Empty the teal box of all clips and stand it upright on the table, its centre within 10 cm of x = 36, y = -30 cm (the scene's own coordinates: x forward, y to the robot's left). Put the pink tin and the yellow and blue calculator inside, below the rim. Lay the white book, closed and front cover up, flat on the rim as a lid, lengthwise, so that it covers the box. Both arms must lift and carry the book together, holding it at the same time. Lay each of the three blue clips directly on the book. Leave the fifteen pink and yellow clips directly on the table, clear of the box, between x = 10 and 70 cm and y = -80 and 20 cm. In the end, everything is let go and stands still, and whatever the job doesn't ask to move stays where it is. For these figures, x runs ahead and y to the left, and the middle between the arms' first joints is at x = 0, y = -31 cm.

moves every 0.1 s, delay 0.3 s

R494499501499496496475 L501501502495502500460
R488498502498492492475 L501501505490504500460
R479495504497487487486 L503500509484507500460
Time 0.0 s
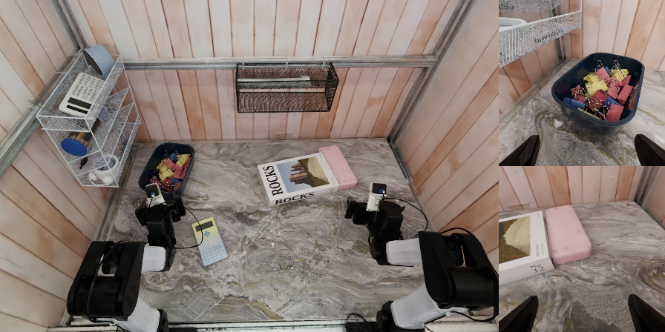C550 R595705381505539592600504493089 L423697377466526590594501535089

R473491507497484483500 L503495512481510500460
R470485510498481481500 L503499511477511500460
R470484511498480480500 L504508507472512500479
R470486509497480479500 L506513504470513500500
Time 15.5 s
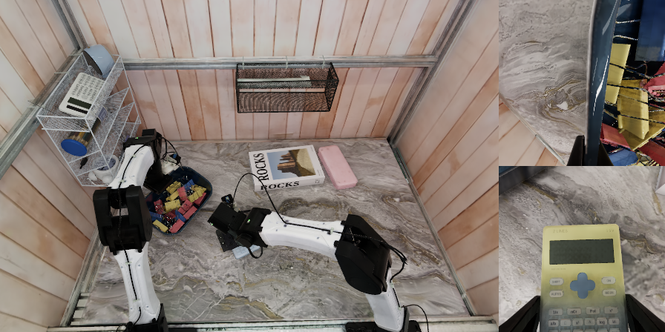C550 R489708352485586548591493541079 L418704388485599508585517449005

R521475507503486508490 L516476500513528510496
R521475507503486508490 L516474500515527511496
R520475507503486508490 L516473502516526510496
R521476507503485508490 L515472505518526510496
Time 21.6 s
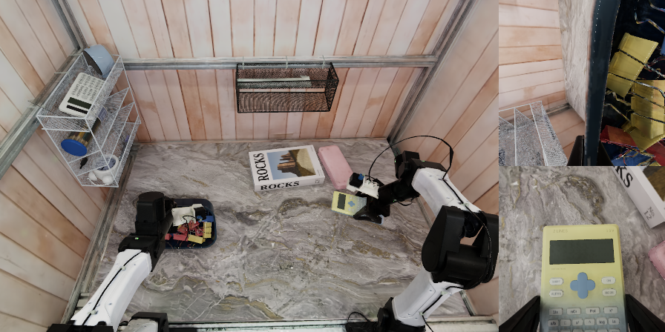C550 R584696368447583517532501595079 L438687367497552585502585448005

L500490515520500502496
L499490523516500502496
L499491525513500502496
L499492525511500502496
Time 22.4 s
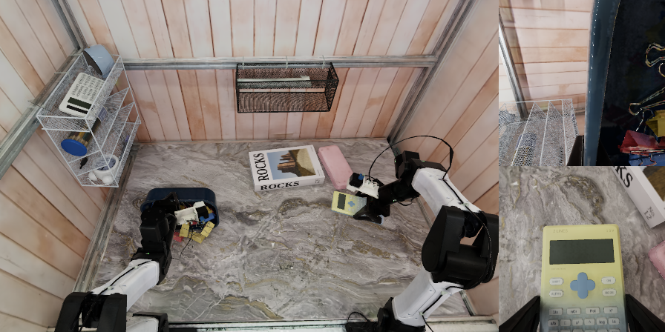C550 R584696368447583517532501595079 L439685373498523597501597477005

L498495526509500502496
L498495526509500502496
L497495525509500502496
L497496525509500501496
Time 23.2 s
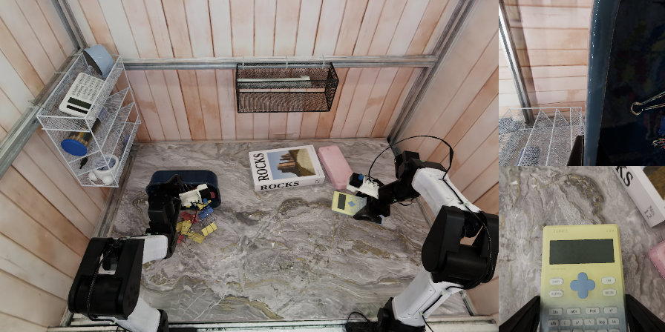C550 R584696368447583517532501595079 L439683390497513599501599487005

L497502523508500502496
L497506523507500502496
L496511522506500502496
L496515521505500502496
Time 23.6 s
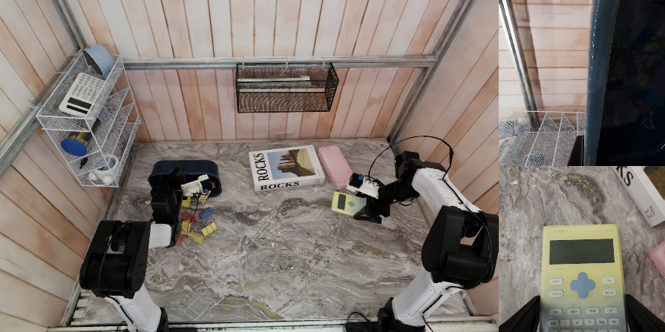C550 R584696368447583517532502595079 L440681399497505600501600495005

L497520521504500502496
L497523521504500502496
L497526521504500502496
L496527520505500502496
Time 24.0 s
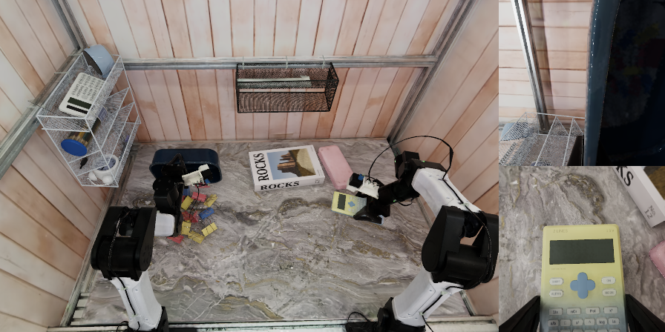C550 R584696368447583517532502595079 L439677406498495600501600505005

L496527519506500502496
L496522516507499502496
L496516513507499502496
L497508509506499502496
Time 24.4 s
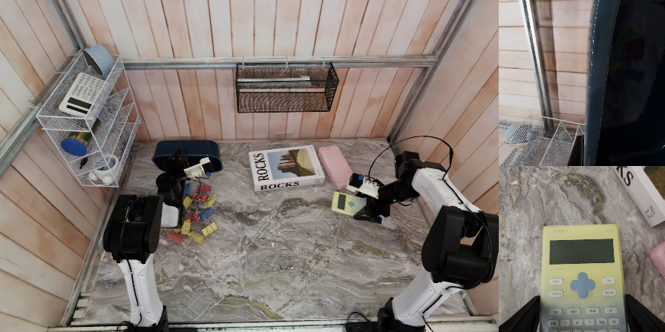C550 R584696368447583517532502595079 L439676416498483599501599517005

L496503507505499503496
L498503505
L499507504497499503496
L504513501486499502496
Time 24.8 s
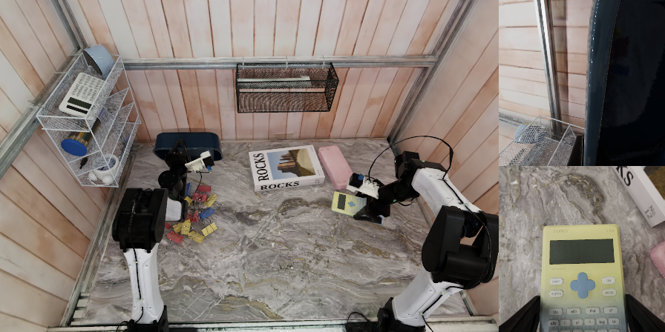C550 R584696368447583517532502595079 L439671421498470595501595530005

L509512499478499502496
L514509495472499502496
L517514493467499502496
L520532493461499502496
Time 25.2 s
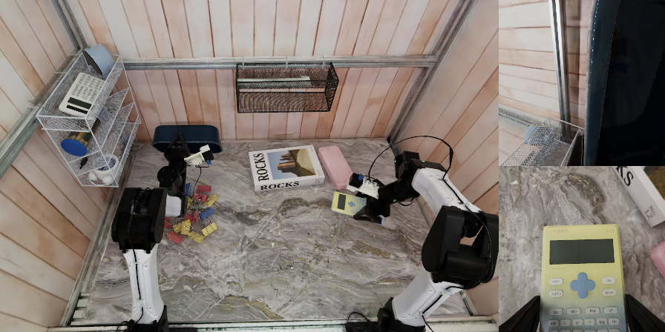C550 R584696368447583517532502595079 L439665422498468595501595532005

L519549495457498503496
L519558492455498503496
L521560486456497503496
L523559479458497502496
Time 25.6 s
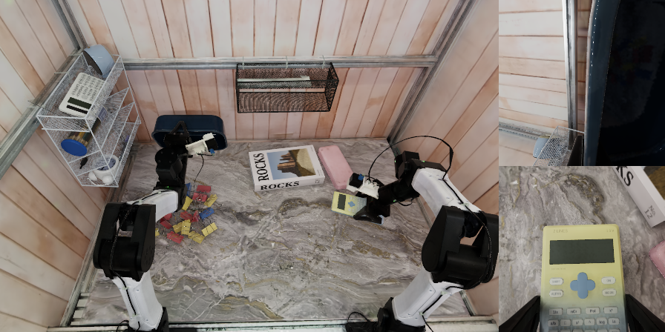C550 R584696368447583517532502595079 L446651419500483598502598517005

L524557475460497502496
L523555473460497502496
L521553471461497502496
L520551469461497503496
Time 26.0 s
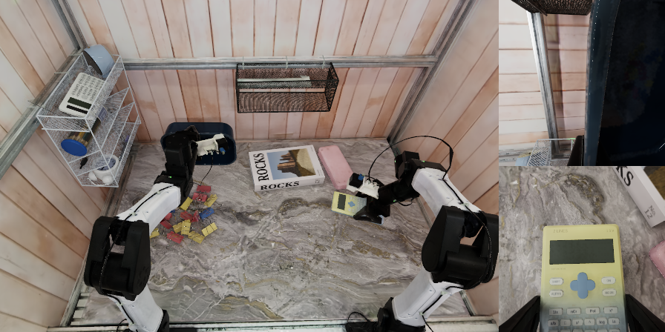C550 R584696368447583517532502595079 L455655415501513599501599487005

L519551467462497503496
L511549472469497504496
L508551475470497504496
L506555477471497505496
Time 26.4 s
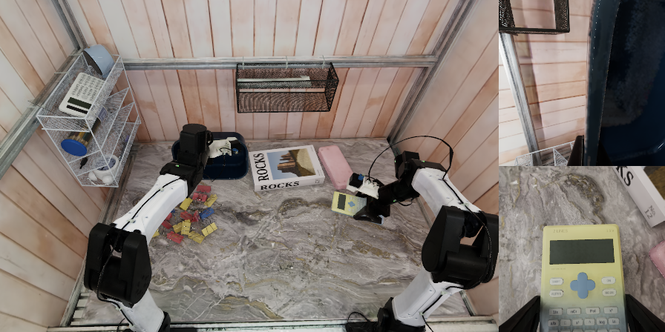C550 R584696368447583517532502595079 L463657410502536593502593464005

L508552479472498506496
L509552482474498505496
L504553485478498506496
L502553487479498506496
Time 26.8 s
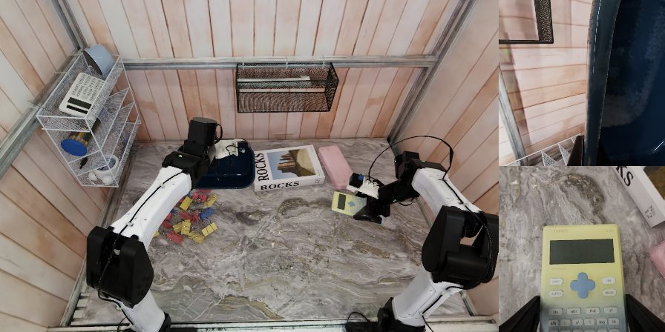C550 R584696368447583517532501595079 L468657404502552586503586448005

L501551488480498506496
L504547489481499506496
L505545488481499506496
L505545488481499506496
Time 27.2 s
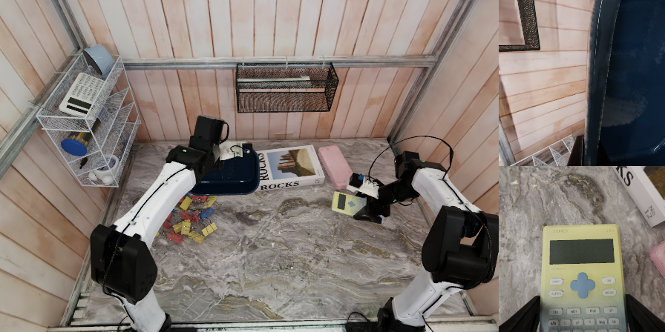C550 R584696368447583517532501595079 L472659400502561579504579439005

L503545489482499506496
L500546490483499506496
L498546492484499506496
L498545493486500506496
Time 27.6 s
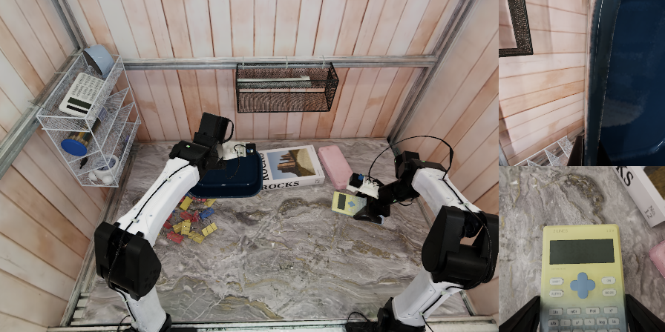C550 R584696368447583517532501595079 L474659399502566575504575434005

L498543495487500506496
L499542495487500506496
L498539494488500506496
L498529494491500504496
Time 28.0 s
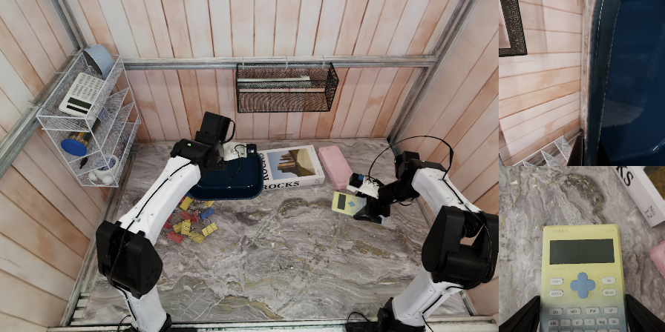C550 R584696368447583517532501595079 L474660398501568573504573432005

L498514495496500502496
L499504497
hold
hold
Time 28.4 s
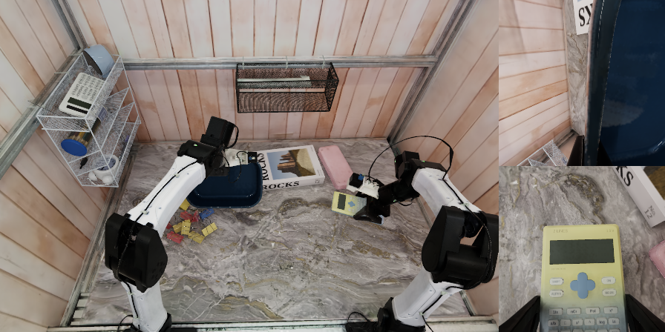C550 R584696368447583517532501595079 L474669397499575566501566425005

L500497500
L500497501
L500496501
L500495501
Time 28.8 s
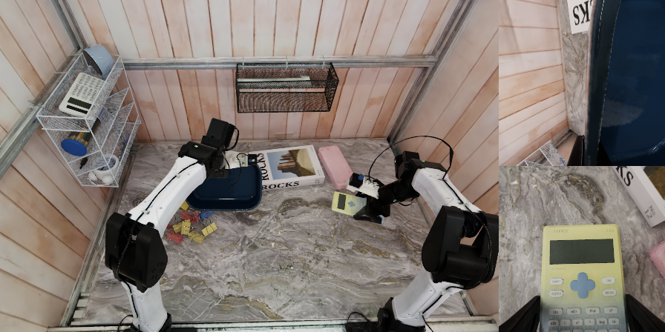C550 R584696368447583517532501595079 L474671396498576565501565424005

L500495501
L500496501
L500496501
L500496500
L499497500
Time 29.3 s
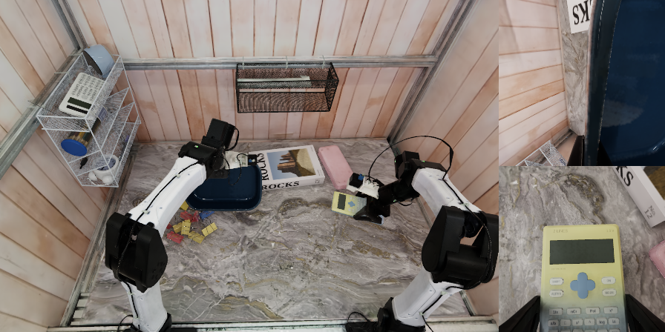C550 R584696368447583517532501595079 L474671396498576565501565424005

L500497500
L499497500
L500497499
L499497499
L500498500
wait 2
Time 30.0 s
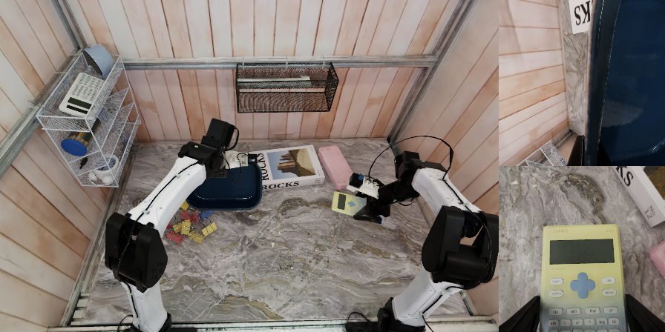C550 R584696368447583517532501595079 L474671396498576565501565424005

hold
L506504495497499500496
L513507491495498500496
L521510485492497500496
L527513481489496500496
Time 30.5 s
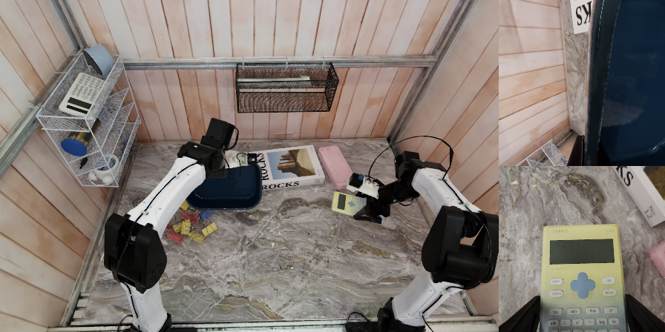C550 R584696368447583517532501595079 L474670396498575566501566425005

L529518481487495500496
L526526479485493501496
L524530477483493502496
L522530476483493503496
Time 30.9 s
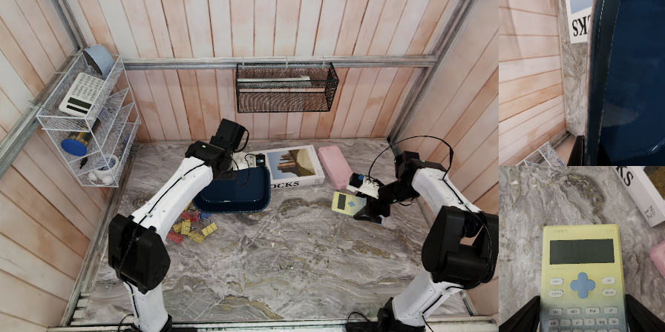C550 R584696368447583517532501595079 L482669392499577563503563423005

L521530476483493503496
L519531476482493503496
L516537476480493502496
L515542477479494502496
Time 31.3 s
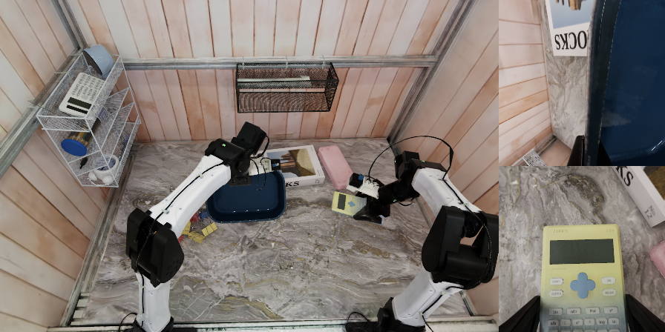C550 R584696368447583517532501595079 L491673387498583556507556417005

L514545476478495501496
L515546475477496501496
L516544474477497500496
L517544473477497500496
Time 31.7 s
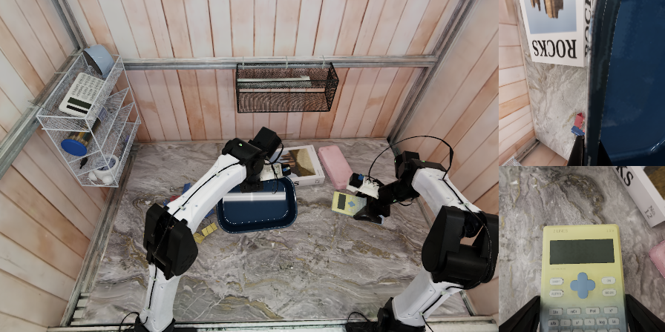C550 R584696368447583517532501595079 L498680382496590543513544411005

L516543472476497500496
L516544472476497500496
L512543474476498500496
L509543476476499500496
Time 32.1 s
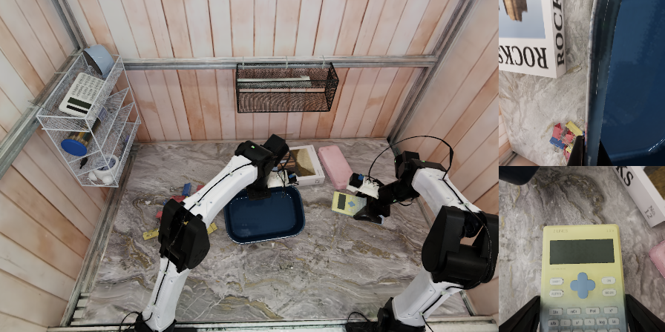C550 R584696368447583517532501595079 L504689378497596529517529406005

L505541478476500500496
L503541480476500500496
L500539481477500500496
L498537481479500501496
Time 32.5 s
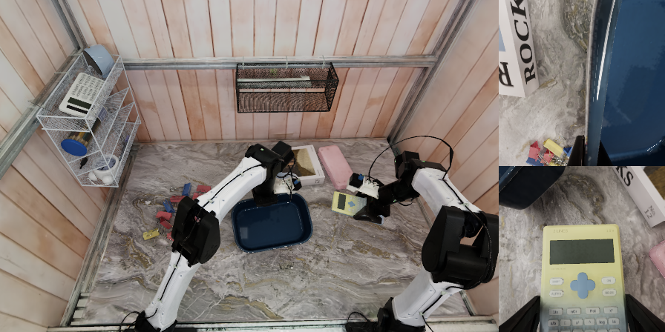C550 R584696368447583517532501595079 L509699374499599514519514403005

L494532482482500502496
L493527484486501502496
L493521485488501502526
L493519485489501502526
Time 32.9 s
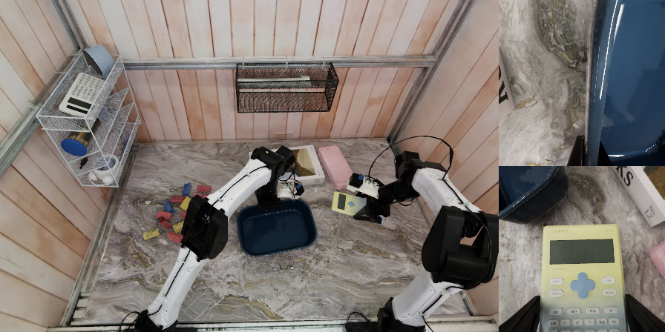C550 R584696368447583517532501595079 L512707373502600502519502402005

L492518486490501503519
L492517487490501503500
L491509488492501503500
L492503488493501502500
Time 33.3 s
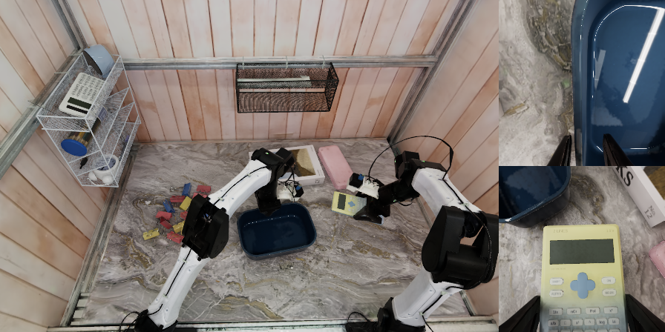C550 R584696368447583517532501595079 L513710372503600499520499402029

L492492489496501500500
L492480489498501498500
R491500498500497500490 L487471490501498497540
R483501497500495500490 L485463493503495495540
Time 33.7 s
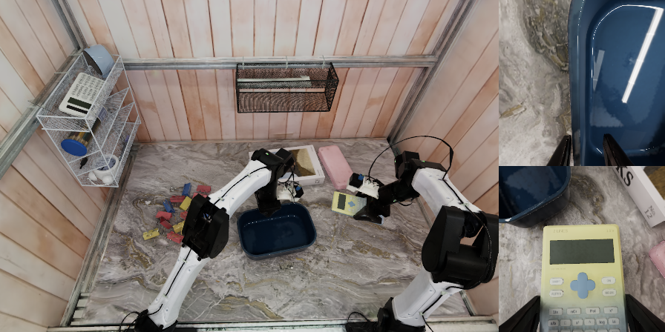C550 R584696368447583517532501595079 L513710372504600498520498402029

R473502495500493500490 L477466493504489495540
R466502493500492500490 L471473494503484496520
R464501493500491500490 L466483493502480496511
R465501494500492500490 L466487496503478496500
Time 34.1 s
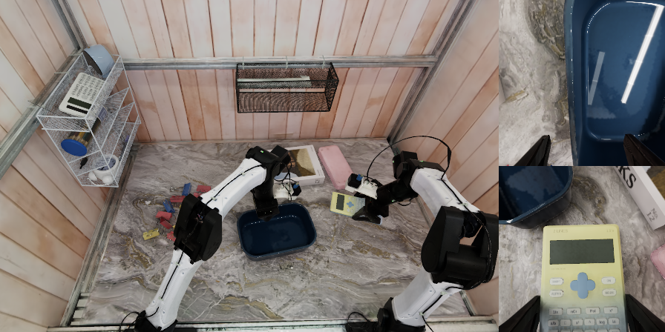C550 R583696368447583516531501595079 L510704370506600500521499402068

R465501496500492500490 L465491498503477496500
R465502495500492500490 L466492500504477496500
R465503495500492500490 L465493501505477496500
R465503495500493500490 L463495501505477497500
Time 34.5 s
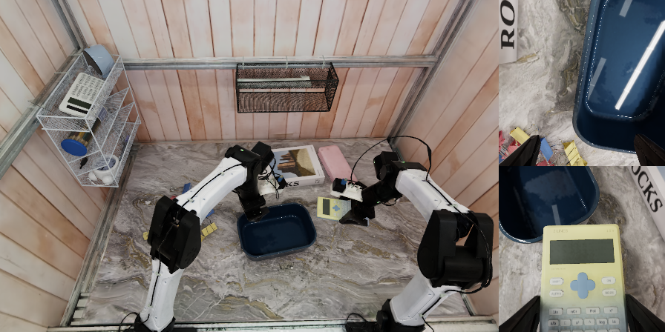C550 R571697365445583510520502598079 L500697367509599505537501407088

R465503495500493500490 L463495501505477497500
R465504495500493499490 L463495502505477497500
R465504495500492499490 L463495501505477497500
R466505496500492499490 L462496501505477497500
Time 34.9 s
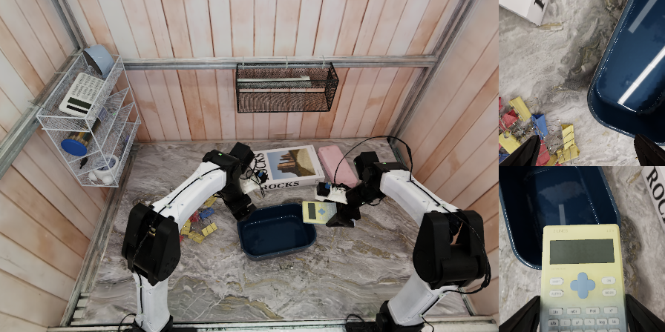C550 R558697362444583503508502600079 L487694366512598513559504420088

R466506498500493499490 L462496501505477497500
R466507500500493499490 L462496501505477497500
R464507502500493499490 L462496501505477497500
R464507503500492499490 L462497500505477497500
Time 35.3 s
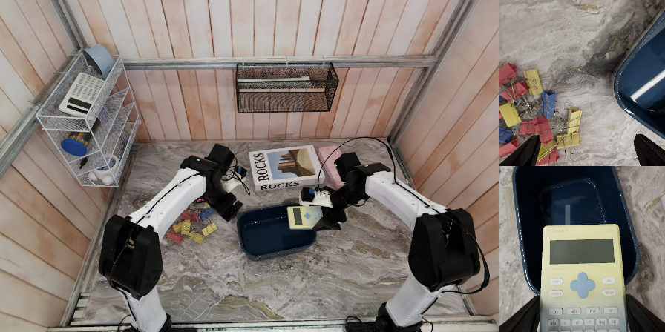C550 R548697359444583498499501600079 L478693366512597520574504433088

R463506504500492499490 L461497500504478497500
R463506503500492499490 L461497500504478498500
R463506502500493498490 L461497500504478498500
R465507501500493498490 L463498499504478498500
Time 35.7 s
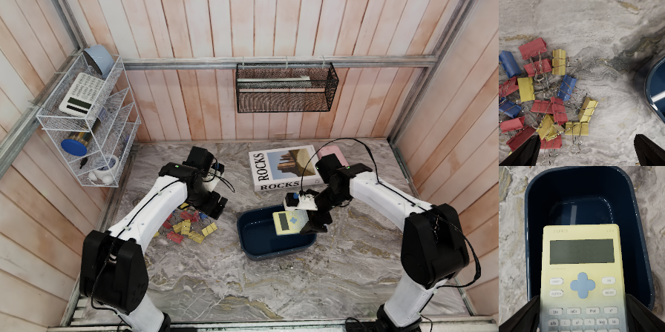C550 R537698356444583492489502599079 L466691366510595528588504453088

R475506502500495498490 L473499499503484498500
R481507503500497499490 L477499499502486499500
R486507504500498498490 L479500500502488499500
R485507504500498498490 L479501499501488499500
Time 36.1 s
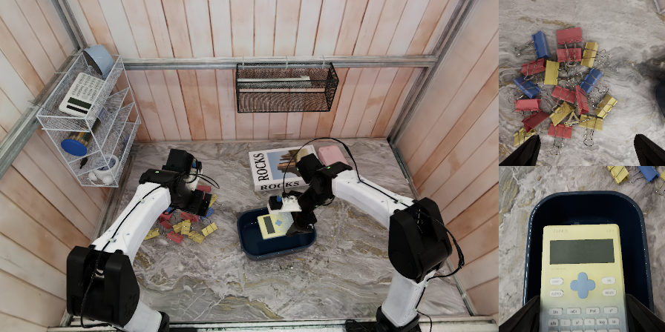C550 R525698354445583487479502598079 L454689366507594535596503474088

R485506504500497499490 L479501498501489499500
R490507504 L486501498501492500500
R494507505 L489502498500493500500
R496506505 L490502498500494500500
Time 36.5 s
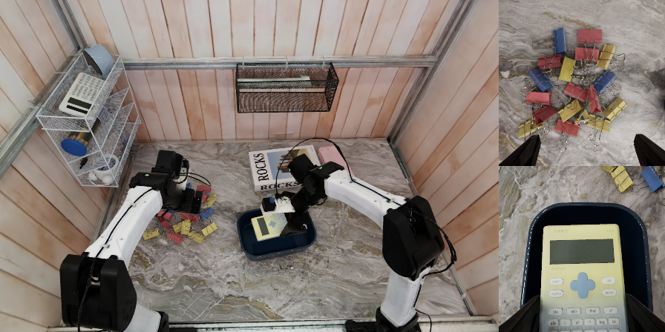C550 R520698354446583485475501597079 L447688366504592538599501487088

R496506505 L487502498500493500500
R496506505 L486502498500493500500
R496506504 L486501498500493501500
R497505503 L489502498500495501500
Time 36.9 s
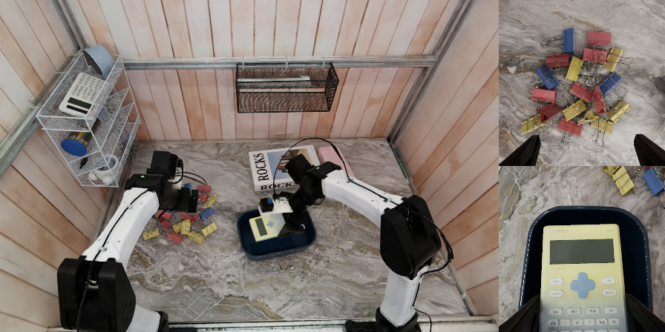C550 R519699353446583484474501597079 L444688366502592540600500494088

R498503501 L492502498500496501500
L494503497
L495503498
L495503498
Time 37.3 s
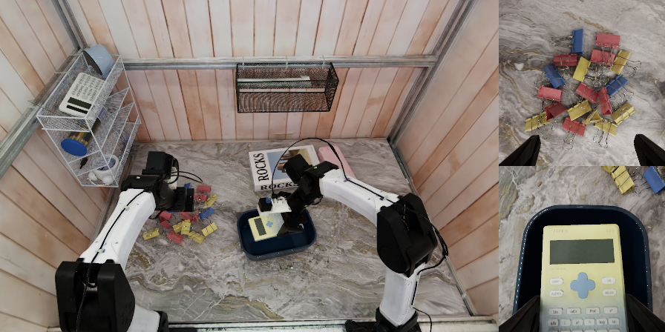C550 R518700354447583483474502596079 L441687366501591541600499499088

L495503498
L496502498
L497502499
hold
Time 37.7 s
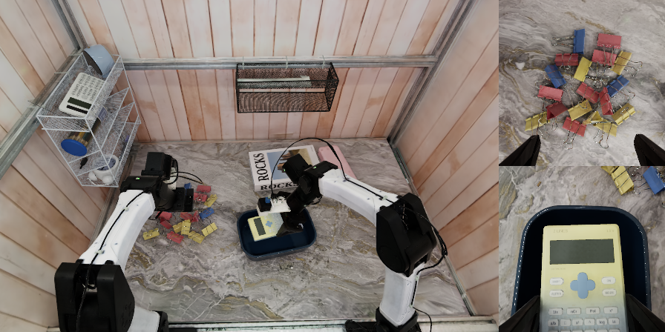C550 R517700355447583484473502596079 L441688366501591541600499500088

hold
hold
hold
hold
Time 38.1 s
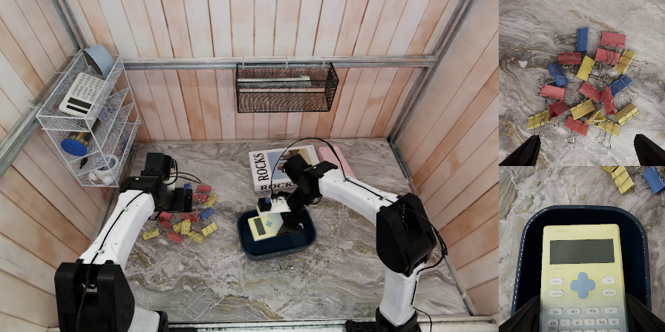C550 R518700355447583484473502596079 L440688365499591541600500501088

R501506499500503500490 L502502499497505501460
R503512497501505499490 L503503499494510502460
R505521496501506499490 L505505498490516504472
R506525495501507499490 L507507499487521505493
R503526499502506501490 L508509499485524506500
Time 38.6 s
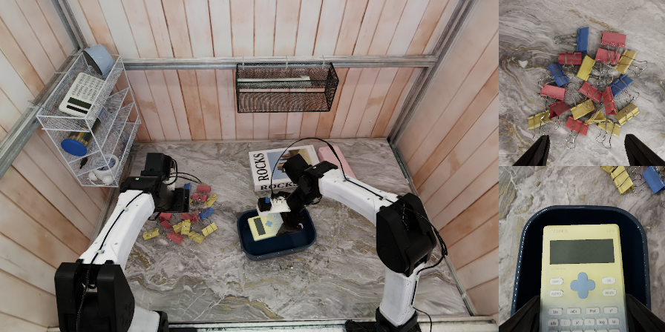C550 R517701355447583484474502597079 L440688365499591540600501501060

R501529502503504501490 L510510496484526506500
R499527504503502502490 L511510494483527506500
R498529504503501502490 L511510492483528506500
R499528503 L512510492482528506500
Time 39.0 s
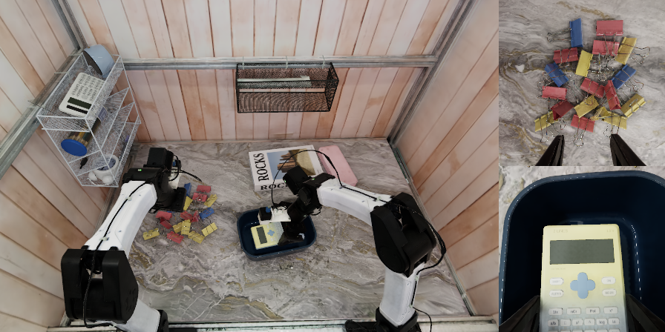C550 R520711352449585484480506598079 L440690366499595532599506485043

R500526501 L513510491482528506500
R500519501 L512510491481528506500
R501515501 L510510490481528506500
R502513499500501500514 L509510490481528506500
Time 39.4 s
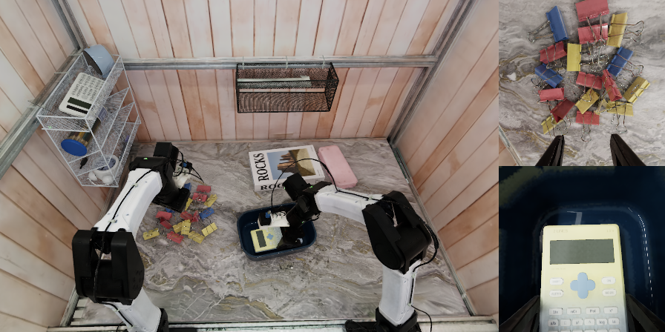C550 R519719352448584486480504598079 L441692366499598519592508463043

R504513497499501499510 L508510489481528506500
R504506497499501499508 L509509489481528507500
R503497498 L508509488480528507500
R502488499500501500500 L508509487480527507500
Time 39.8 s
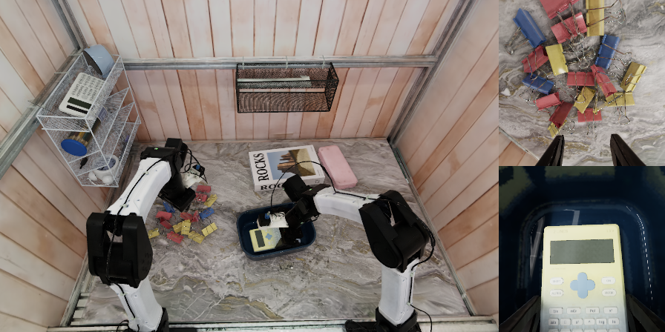C550 R518721354447584488480501598084 L444694367496600506580507441043

R502479500 L507509487480527507500
R502473500 L506509486480525507500
R502468499 L505507487481523506500
R502462498 L503505487485516504500
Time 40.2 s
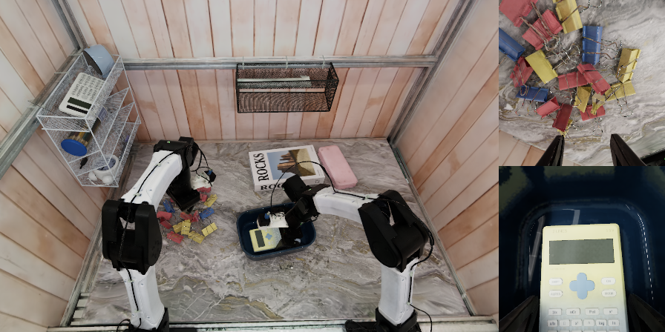C550 R518721354447584488480502598088 L446696367490599496566504425043

R503460497 L501503488488511503500
R504459497 L501502488491507502500
R506460496 L502502490492505501500
R512468502499505499500 L503502491492504500500
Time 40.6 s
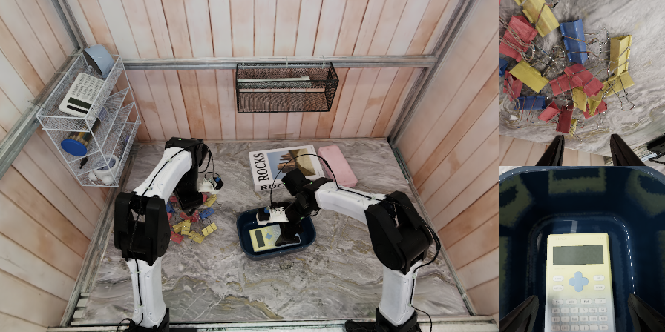C550 R518714355447584488481501598088 L448698367483598488550498413043

R518476508498510499500 L503502491492504500500
R525485516498515499500 L503503492493503500500
R530490524499519499500 L503502493495502500500
R532491529500521499500 L502501495
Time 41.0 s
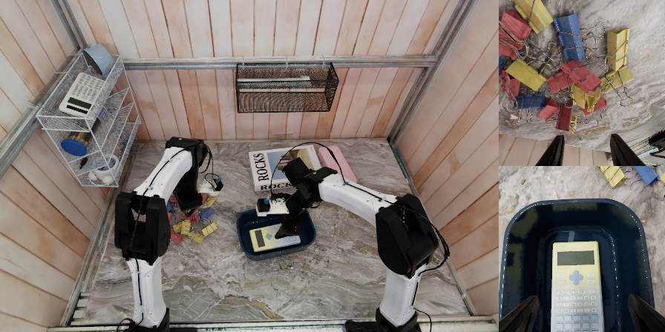C550 R517703356446583489481500598088 L447698366481597486547496412043

R531490530501521499500
R529490531502521499500
R529489532503521499500
R528488534503521499500
